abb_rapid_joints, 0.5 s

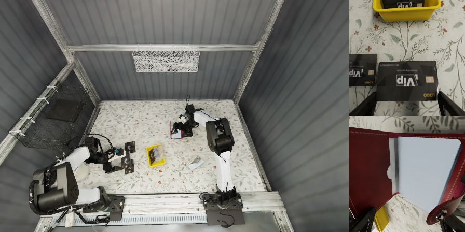R joints 15 126 93 -48 -36 13, 397 -88 42, -6 60 -80, 7 -80 -60, 85. L joints 15 79 36 -47 38 93, 210 254 57, 15 -60 -78, -98 -21 -3, 84. Camera -124 -59 886, 63 -1 -78, -2 -100 -1
T_ROB_R: MoveAbsJ [15.5,126.4,92.6,-48.2,-35.9,13.2], vmax, fine, tool0;
T_ROB_R: g_MoveTo 85.4;
T_ROB_L: MoveAbsJ [14.8,78.9,36.3,-47.4,38.2,93.4], vmax, fine, tool0;
T_ROB_L: g_MoveTo 84.2;

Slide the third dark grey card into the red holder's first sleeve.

T_ROB_R: MoveAbsJ [18.7,127.9,96.3,-51.0,-27.5,17.2], vmax, fine, tool0;
T_ROB_R: g_MoveTo 94.8;
T_ROB_L: MoveAbsJ [4.0,83.9,49.4,-48.6,39.0,79.7], vmax, fine, tool0;
T_ROB_L: g_MoveTo 78.1;
